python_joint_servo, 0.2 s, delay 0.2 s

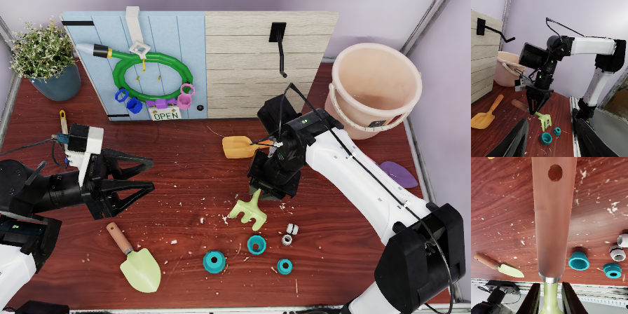R joints 28 99 82 -68 -19 49, 266 -103 133, -12 30 -95, -37 -90 -24, 21. L joints -10 59 30 38 71 -29, 232 108 303, 18 -98 5, -92 -15 37, 51. Camera -7 -7 861, 44 -6 -90, -2 -100 5
right.servo_j([0.485, 1.732, 1.429, -1.192, -0.325, 0.853])
right.gripper.move(0.021)
left.servo_j([-0.167, 1.038, 0.517, 0.672, 1.233, -0.512])
left.gripper.move(0.051)

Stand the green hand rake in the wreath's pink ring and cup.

right.servo_j([0.413, 1.581, 1.558, -1.226, -0.930, 0.974])
right.gripper.move(0.000)
left.servo_j([-0.242, 1.297, 0.531, 1.108, 1.247, 0.028])
